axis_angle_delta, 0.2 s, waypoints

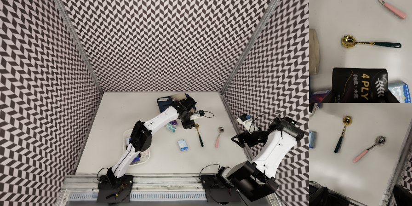R 183 -395 233, 44 20 -88, 38 -92 -2, 89. L 320 -164 133, 7 -49 -87, -99 -14 0, 52. Camera -113 69 885, 63 0 -77, 0 -100 -1

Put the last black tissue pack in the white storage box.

right position: 0.0 0.0 0.0; rotation: 0.65 -0.74 0.19 0.1
left position: -2.2 8.8 2.7; rotation: 0.05 0.83 0.56 1.3; gripper: 4.1
